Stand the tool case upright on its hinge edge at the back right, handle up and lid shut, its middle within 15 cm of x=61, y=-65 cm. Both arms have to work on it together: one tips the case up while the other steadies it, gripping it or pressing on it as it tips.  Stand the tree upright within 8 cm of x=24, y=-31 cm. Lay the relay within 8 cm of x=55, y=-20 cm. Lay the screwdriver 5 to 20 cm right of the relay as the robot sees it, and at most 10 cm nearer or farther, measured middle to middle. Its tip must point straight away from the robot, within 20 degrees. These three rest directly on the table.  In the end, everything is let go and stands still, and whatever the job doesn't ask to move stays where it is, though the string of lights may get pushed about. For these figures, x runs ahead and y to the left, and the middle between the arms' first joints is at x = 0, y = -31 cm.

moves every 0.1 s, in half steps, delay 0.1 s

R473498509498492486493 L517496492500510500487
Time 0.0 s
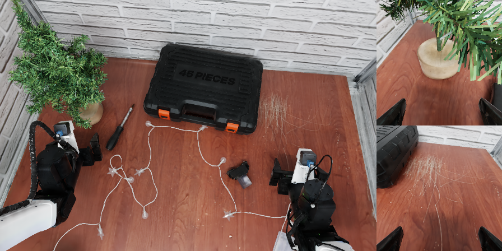C565 R574673298517546587598488488095 L412673319488545588599504511095

R444494518499484472493 L533494486500518500487
R421490529500476460490 L546490479500526498481
R422482537501476454494 L556486476500532498487
R428470542504478449490 L560486475500534498481
R430468542506480449493 L562488475498536500487
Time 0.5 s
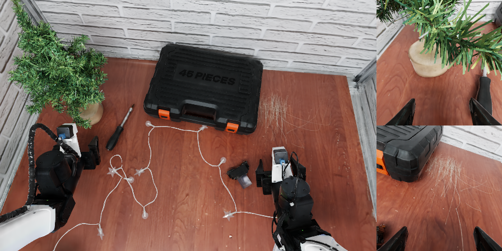C565 R560674301511546588596471504082 L417672317497545589600503502067

R430472540504480447490 L564492475498536500481
R430478536502480447493 L563494473498536500487
R430478536502480445490 L563494473498536500481
R427480534500478446493 L561494471496536500487
R427486534500478446490 L561492473498538500481
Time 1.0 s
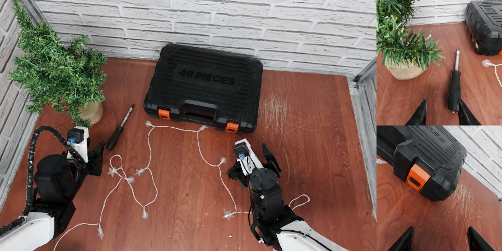C565 R543670308507541591581444519066 L428670313515545588598502482036

R425490532500478446494 L563492473498538500487
R423496533500478446491 L563492473498538498483
R423498531498478446493 L565490473498538498489
R423500533498476446491 L564486475500536498490
R423504533500476446495 L564482477500536498495
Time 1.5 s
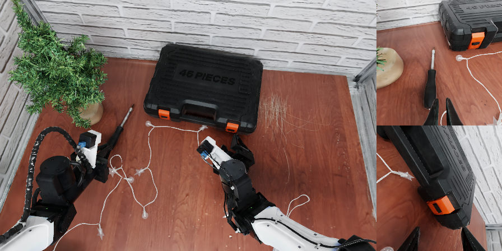C565 R526669314503540592555423532052 L438669309533547582593500462008

R427512528500478448500 L560480479502534500493
R436518523499480452500 L553476486504532500500
R448516520500484460500 L547472491506528499500
R470506515501490472500 L534474496506520497500
R475506515502492478500 L530474497506518497500
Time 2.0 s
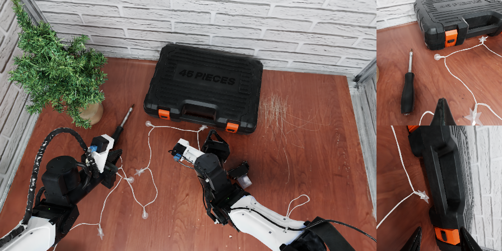C565 R512671319499540592528412539048 L447668305547548574585499447000

R477508513500494480500 L526476497506516497500
R473510513500494482500 L526474499506516499500
R473510511500494482500 L526474499506514499500
R477508509500494484500 L524474499506514499500
R479508508500496486500 L522474500506514497500
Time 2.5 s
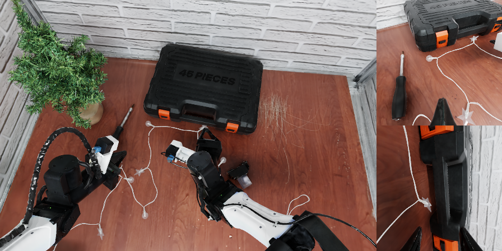C565 R508673320498540591516410540048 L450668303552548571581498442000

R479508510500496486500 L520474502506512497500
R479508510501496488500 L522474502506512497500
R485506508501498490500 L518474502506510499500
R490504505501500492500 L516476502506508499500
R492500505 L512478503506508499500
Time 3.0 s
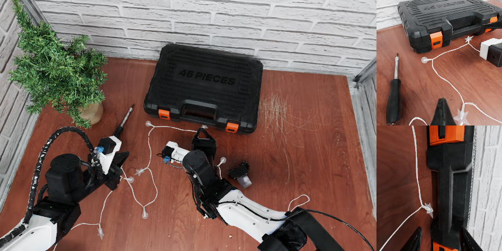C565 R506674321498541591509409541048 L452668303554548569579498439000

R492500505 L511476505508506497500
R492500505 L509476505508506497500
R492502505 L509476505508506497500
R494502503 L509478507508504499500
R498500502 L505482506506504499500
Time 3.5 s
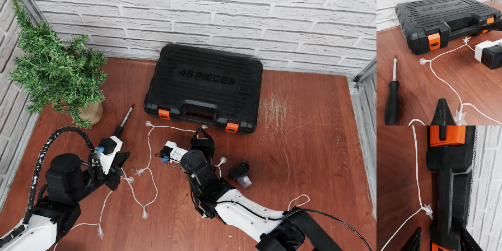C565 R505674322498540592508409540048 L453666303556547568578498437000

L502492502
hold
hold
hold
hold
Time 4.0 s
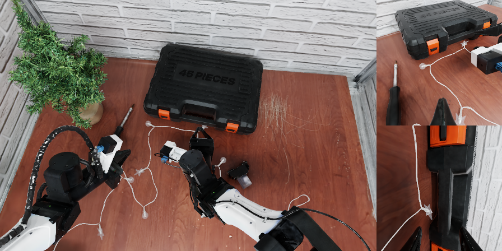C565 R505674322499540592507409540048 L454664303557545568577499436000

R495496513
R490490523
R493494529
R499502526
R503514524
R507522527
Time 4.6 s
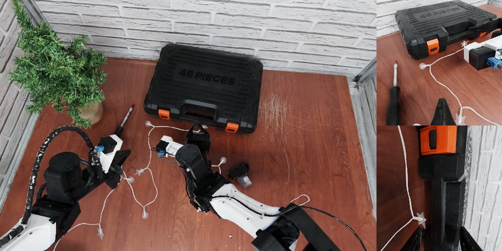C565 R502673326499539592508408539048 L454664303557545568577499436000

R504522536
R501520544
R498520551498494502500
R498522553498494502500
R498524551498494502491
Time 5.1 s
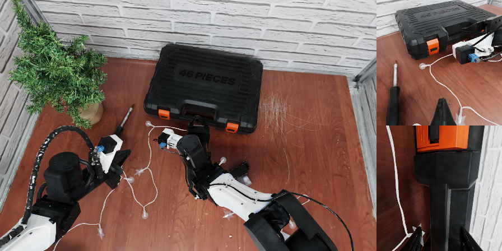C565 R503677334500539592508408539048 L454664303557545568577499436000

R497524549498494502491
R498518532498494502491
R498512516498494500500
R496506504498494500482
R496502502498496502482
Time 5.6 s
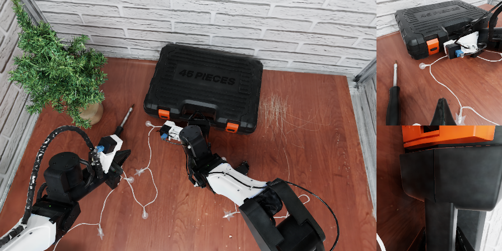C565 R504680341500539592507408539032 L454664303557545568577499436000

R496502502498496502482
R498504502498496502484
R496504500498496502491
R496504500498496502491
R500482480496492502491
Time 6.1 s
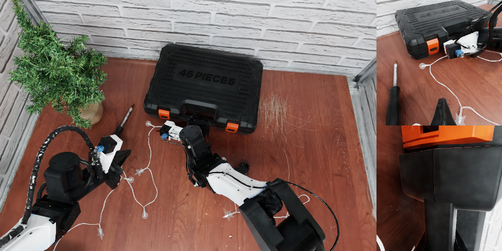C565 R503680341500539592507408539026 L454664303557545568577499436000

R504460461492488503490
R508446447490486503490
R510430428490484503490
R509414420494486503490
R507400415496486502490
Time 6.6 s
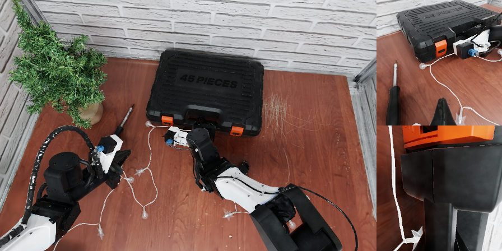C565 R507680334495546589506411546027 L454664303557545568577499436000

R499402438502488502490
R497394440508488503490 L504506522
R497386436512486503490 L509512545
R502376423512484503490 L513514567
R495376440516486502490 L513500561
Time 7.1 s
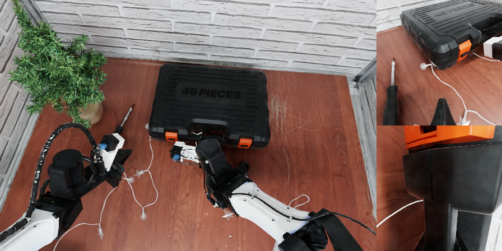C565 R510676320488556582504418556027 L455668305557548566577497436000

R496378442522486502490 L515490565510498497500
R498382442527486503490 L516490571510498497500
R501382436528486503490 L519498578508498499500
R503380433531486505490 L529498561508498499500
R503378435533486504490 L541494540508498499500
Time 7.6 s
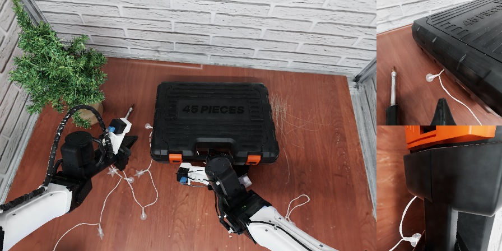C565 R514674303483562576500423563027 L457670317557548566577497436000

R504378441535486506490 L545492527508498499500
R509374475537490506490 L559494526506496497500
R515372508537494508490 L571496524506494497500
R512372535539498508490 L565498521504494498500
R531366545539498508490 L567494523504492498500
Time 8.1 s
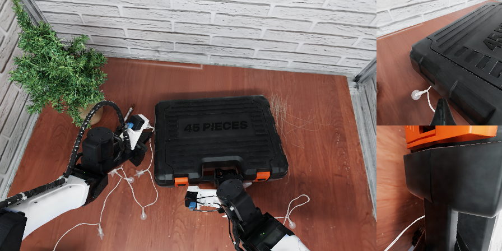C565 R518672290478566571494426567027 L469671320558548566575499434000

R548360551537500510490 L579490523506494495500
R534364549537500510490 L568486519506498495500
R525364548540500512490 L564486513505500493500
R528358553540500514490 L566482517505500493500
R516360553542500514490 L554484516505500493500
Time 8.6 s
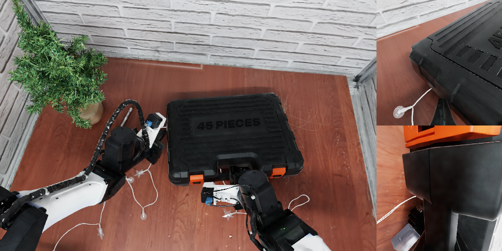C565 R528670291480570568493429570027 L479672322555549568577501437000

R503360550542500514490 L544482513505502493500
R487364550544500515490 L527486507503502494500
R479364551546500515490 L519488508503502494500
R479366551548500515490 L519488508503502494500
R479366551548500515490 L519488506503502494500
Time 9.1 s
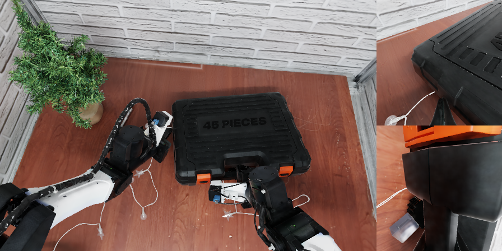C565 R532669291481572567493431572027 L483671323555548568578501437000

R506358556544500515490 L545484511505502493500
R506362558544498515490 L543486507503504494500
R507366560544498515490 L545484505506504495500
R517368566542496517490 L555482506504502496500
R532364573540496518490 L570484510
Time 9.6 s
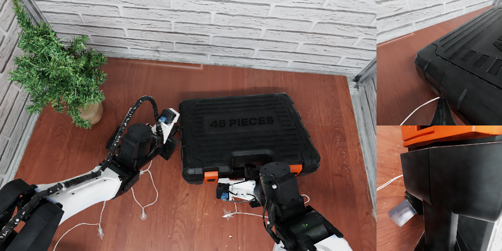C565 R538665291483574565494433574027 L488670325555546569578500437000

R520370568542494517490 L559486508
R507376562542494517490 L546490501
R511376563540492518490 L546496501500502498500
R528372569538490518490 L559498510
R526374570538490518490 L563498509
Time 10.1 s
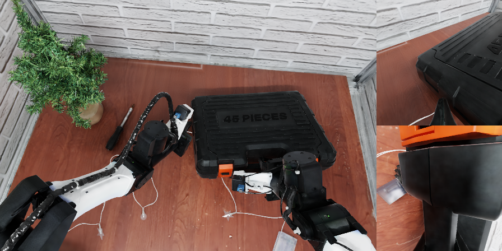C565 R548661294484576563495435576027 L499667327557544570578500437000

R532378573538490518490 L571496506500502500500
R534382575536490518490 L569498506
R524388574536488518490 L555506508498498502500
R527392578534488518490 L561506507
R535398577532488519490 L563508507498498502500
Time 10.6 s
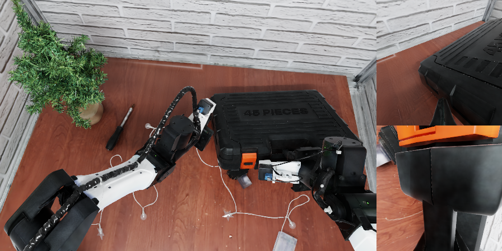C565 R562654298485577562497437578026 L514663330558540570577500436000

R526404574530488519490 L553512506
R526410570530486517490 L555510504
R521418564528488517490 L547512503496500504500
R519422560528488517490 L541510510496500504500
R510428557526488515490 L537512506496500504500
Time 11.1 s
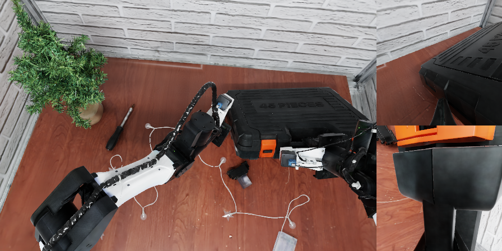C565 R573648304484577561497438578026 L526661333558538572577500437000

R499436548526488515490 L524516499494500505500
R495440545524488515490 L518518500494500505500
R495444543524488515490 L514518500494500505500
R495446543524490515490 L514518502494500505500
R494448541524490515490 L516518500496502504500
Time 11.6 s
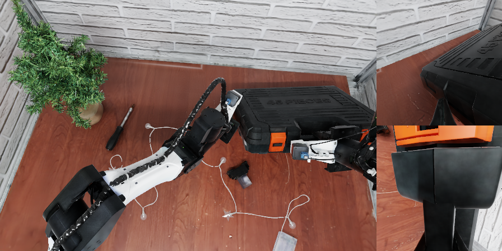C565 R578645307483578561497438578025 L530660335558538572578500437000

R494448541524490515490 L514516500496502504500
R494448541522490516490 L514516500
R494448541522490516490 L514516500
R490450537524490515490 L510516499
R484454536524492517490 L504518498
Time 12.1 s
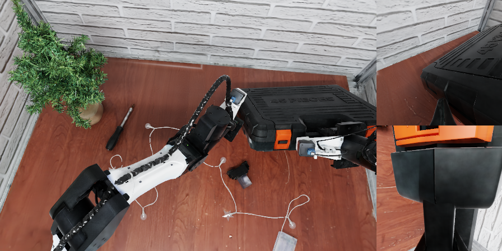C565 R581644308483578560496439579025 L533659335559538572577500437000

R482454534524492517490 L502518496496500504500
R480454534524492517490 L500518498
R480454534524492517490 L500520498
R480454534524492517490 L500520498
R480454534524492515490 L500518498
R479456532524492515490 L500516496
R479458530524492513490 L500514496
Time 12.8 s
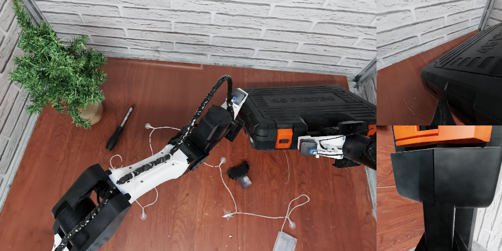C565 R582643309481577561497437578025 L534660336558539572577500437000

R481464524519492512490 L500508496
R485476514511494509490 L500504498
R490488503505498506490
R493502495
R495502494
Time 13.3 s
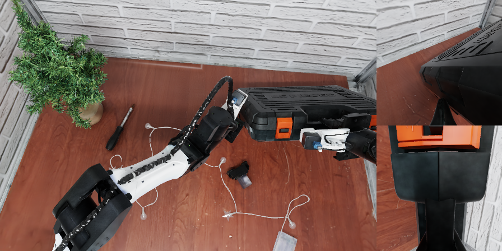C565 R580638314476570568498430571022 L533661335558540571578501437000

R495502494
R495502494
R495502494
R495502494
R495502494
R495502494
R495502494
R495504494
R497492512514500502514 L501498506500500500506
R499482528530498503509 L499496512
R500476540546498499505 L502492520502500498500
R505482548552498494500 L503486530
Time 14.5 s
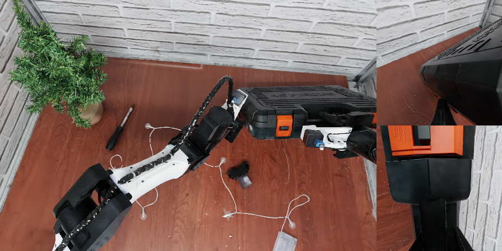C565 R579635315473563573503424565033 L533661336558540571578501437000

R509478561555500490500 L508484537504500498500
R514470573559500487500 L512482539506502495500
R519464584557504486500 L517480540506502495500
R520462594557506484500 L519480542506504495500
R521466598546508483500 L517480540508504495500
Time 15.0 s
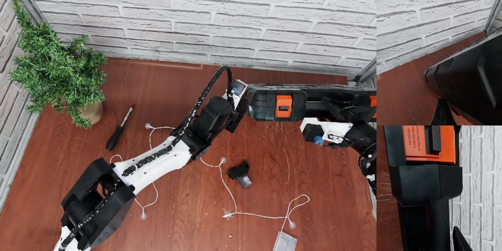C565 R578627324469537588506409540032 L534660343557538573579500439000

R521472596536510482500 L516482532508506495500
R522478594526512483500 L515482529508506495500
R525480596522514483500 L517482528508506495500
R524484594520514484500 L517484530508508497500
R526486594520516484500 L517484530508508495500
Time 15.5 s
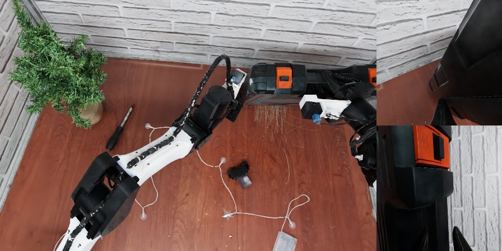C565 R578621338467521592506403525032 L535658352556535575580499440000

R526488594520518484500 L519484528508508495500
R526490594520518484500 L519484528510508495500
R527492596518520482500 L519486528510508495500
R529494597514520482500 L521486528510510495500
R528500591512522483495 L521486526510510495500
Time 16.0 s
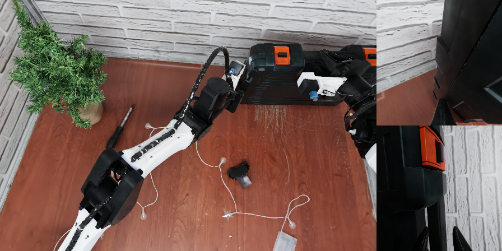C565 R578618353465516592507402519032 L535658360557532576580499441000

R529506581510522483495 L520486520510510495500
R530508569510522483492 L520486514508510495500
R528506551510522483492 L521484504508510497500
R529506547510524483492 L520484502508510497500
R529506545510524481492 L518484500508508497500
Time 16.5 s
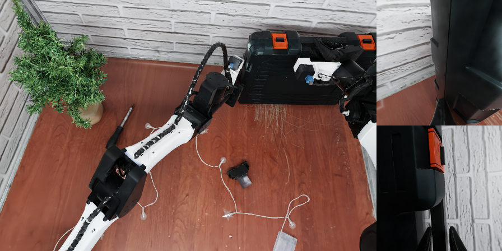C565 R578619362464516592507402519022 L536659365557529576580499440000

R528504551512524481493 L518484502508508497500
R528504551514524480500 L518486502506508497500
R528506549514524480500 L518488502506508497500
R526508549514524480500 L516490500506508497500
R526510549512524481500 L516492500506508497500
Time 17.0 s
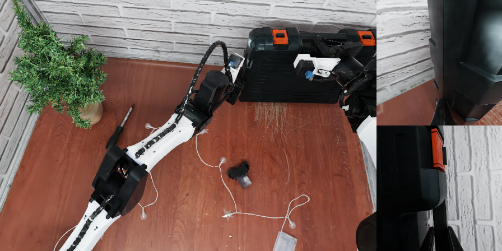C565 R579620366464516592507402520018 L536659367558528577580499440000

R523510546512524481507 L516492498506508499500
R524510540512524481514 L516492496504508500500
R524512534510524481505 L513492494504508500500
R524516534510524481500 L513492493504508500500
R522522532508524481495 L513492493504508500500
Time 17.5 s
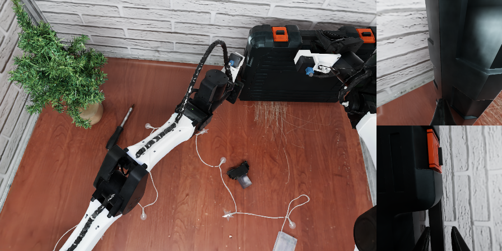C565 R579618368464514592507402518026 L536659367558527577580499440000

R522518532508524481500 L513492493504508500500
R523518530508524481500 L513492493504506500500
R525518525506522483500 L513494493504506500500
R524520517501520488500 L513494493
R525520511497516494500 L513496493
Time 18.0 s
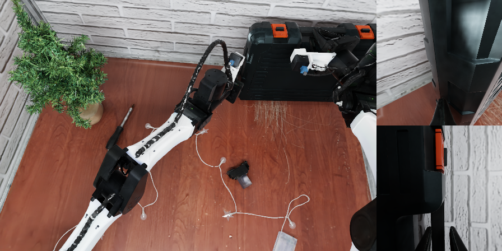C565 R579618371468511594502401512024 L536658368559526576579500439000

R527520507496514496500 L511496493
R525520505494512499500 L511496493
R525520503494510501500 L509496493
R520518502492508501500 L506496495
R518518500492506503500 L504496498
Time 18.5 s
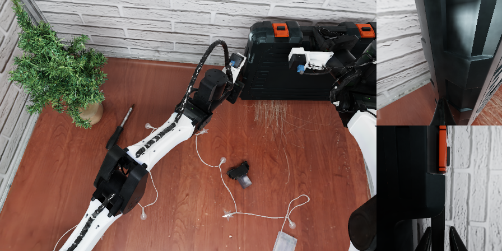C565 R580618372472511595499401511024 L538658367561526575577500437000

R514518500492504503500
R512518499494502503500
R510516497494502503500 L494498505
R508516497494502503500 L494498505
R506516497494500503500 L493498507
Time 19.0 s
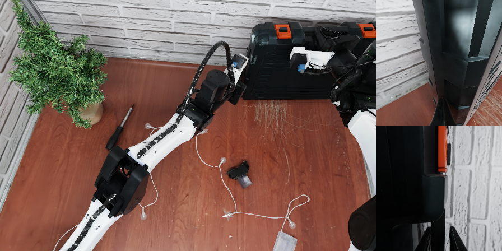C565 R581619372474511596499401511024 L539658366562526574576500436000

R504516498 L491498507
R502514498 L491498507
R498514498 L491500507
R498514500 L491498507
R500514500 L491500507
R500512500 L491498507
R500512500 L491500507
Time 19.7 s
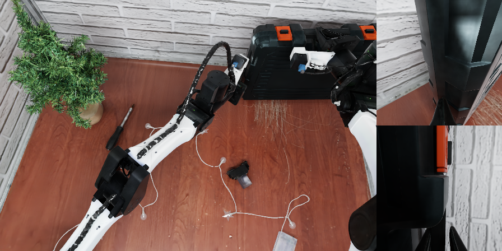C565 R581619372474512596500401512024 L539658366562525574577500436000

R498508500 L491502507
R500504500 L492504505
R500504500 L492504505
R500504500 L492504505
L492504505
R500504500 L492502505
R500504500 L492504505
L492504505
L494504505
L494504503
L494504503
L496504502
L496504500
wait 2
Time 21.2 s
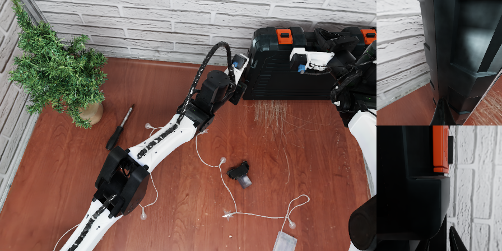C565 R581620372474513596500401513024 L539658366562525574577500436000

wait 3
L500496500
L500494500
L500494500
R503500490500500500516 L491492495
R504498479500500500516 L481490488
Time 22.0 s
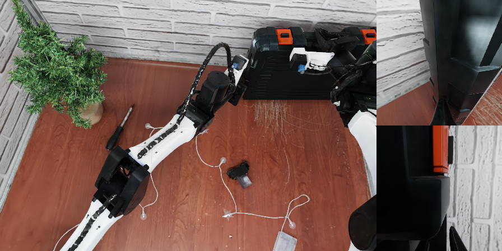C565 R581620372474512596500401512027 L539659365562526574577500436000

R509500455496500500509 L465480476
R517498432492500501500 L454446469505500493500
R522486411492500501500 L442408468513500487500
R524478405 L437386473518500484500
R517480416 L444390482520500484500
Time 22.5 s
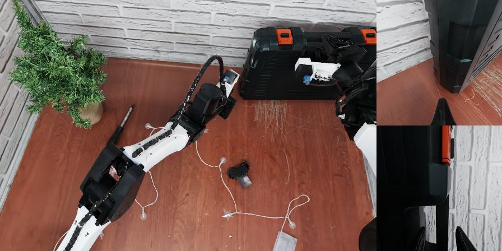C565 R584620363475511596500401511039 L531667357560536572577500436000

R496504424487500509507 L439416481515498488514
R476532428478502521507 L435446475508496495508
R469550437473502525500 L439466473504496500500
R463554438469506530506 L435468475502494502500
R461554438469508532506 L431464473504494502500
